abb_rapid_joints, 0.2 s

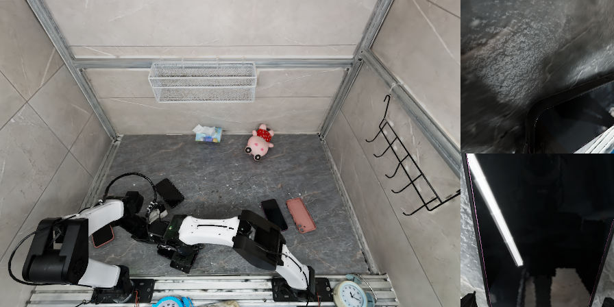R joints 75 124 94 -61 0 3, 110 86 27, -1 -1 -100, 95 -33 0, 84. L joints -2 85 37 -53 31 20, 161 213 22, -19 -51 -84, -27 -79 54, 12. Camera -117 -57 888, 64 -1 -77, -1 -100 0
T_ROB_R: MoveAbsJ [74.7,123.7,93.9,-61.5,0.2,3.1], vmax, fine, tool0;
T_ROB_R: g_MoveTo 84.4;
T_ROB_L: MoveAbsJ [-2.2,84.6,36.7,-53.0,31.3,20.1], vmax, fine, tool0;
T_ROB_L: g_MoveTo 12.0;

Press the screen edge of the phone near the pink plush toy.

T_ROB_R: MoveAbsJ [74.7,123.5,94.3,-61.9,0.3,3.1], vmax, fine, tool0;
T_ROB_R: g_MoveTo 85.3;
T_ROB_L: g_MoveTo 11.6;
